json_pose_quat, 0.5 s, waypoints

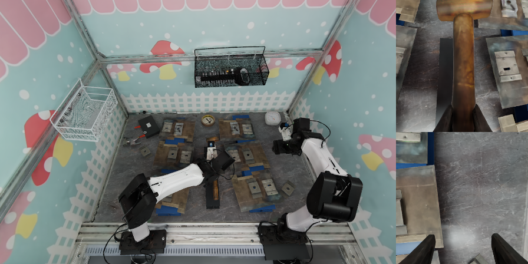R 363 -373 139, 40 1 -92, 2 -100 0, 67. L 299 -25 136, 63 -12 -77, -4 -99 13, 23. Camera -94 45 906, 61 0 -80, -3 -100 -2
{"right": {"position": [0.363, -0.373, 0.139], "rotation": [0.002, -0.979, -0.008, -0.205], "gripper": 0.067}, "left": {"position": [0.299, -0.025, 0.136], "rotation": [0.066, 0.939, 0.002, 0.336], "gripper": 0.023}}

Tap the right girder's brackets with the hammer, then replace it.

{"right": {"rotation": [-0.002, -0.978, -0.008, -0.208]}, "left": {"position": [0.288, -0.054, 0.151], "rotation": [0.162, 0.925, 0.017, 0.343], "gripper": 0.000}}
